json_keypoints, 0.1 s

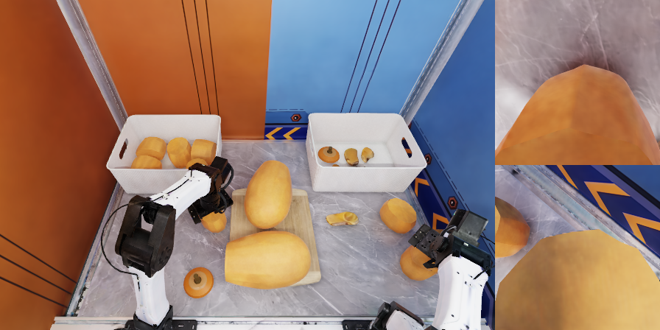R 185 -471 132, 37 -42 -83, -75 -66 0, 93. L 352 190 58, 13 10 -99, 55 -83 -1, 93. Camera -129 57 873, 65 1 -76, 0 -100 -1
{"right": {"points": [140.1, -420.8, 231.4, 227.3, -434.2, 132.3, 142.0, -508.6, 131.9]}, "left": {"points": [336.6, 177.8, 176.3, 383.6, 142.6, 57.4, 321.0, 236.7, 58.5]}}

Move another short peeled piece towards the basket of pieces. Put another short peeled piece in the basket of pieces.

{"left": {"points": [336.5, 177.8, 176.0, 383.5, 142.4, 57.1, 320.9, 236.7, 58.2]}}
